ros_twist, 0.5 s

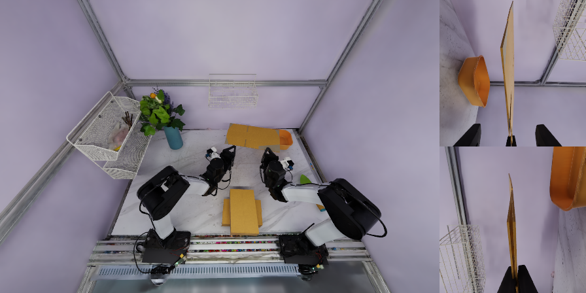R 400 -173 190, 99 -12 -4, -4 -1 -100, 2. L 388 12 190, 88 -47 -3, 3 -1 100, 49. Camera -81 70 798, 63 2 -78, 4 -100 1

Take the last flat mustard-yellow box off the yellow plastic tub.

right_twist: {linear: {x: 0.000, y: 0.000, z: 0.001}, angular: {x: 0.00, y: 0.00, z: 0.00}}
right_gripper: {position: 0.000}
left_twist: {linear: {x: 0.000, y: 0.000, z: 0.000}, angular: {x: 0.00, y: 0.00, z: 0.00}}
left_gripper: {position: 0.049}
